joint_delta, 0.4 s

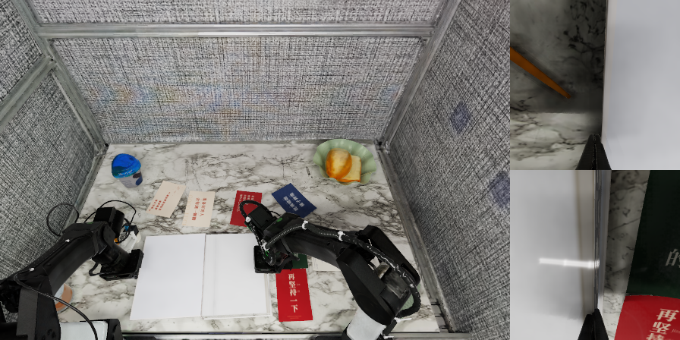R joints 43 97 57 -44 -8 40, 206 -86 33, -2 16 -99, 5 -99 -16, 0. L joints 5 77 40 -54 10 1, 189 290 42, 0 -17 -99, 5 -98 17, 0. Camera -124 -53 888, 64 0 -77, 0 -100 0

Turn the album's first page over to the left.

R504504507502498502500 L500497498500503501500
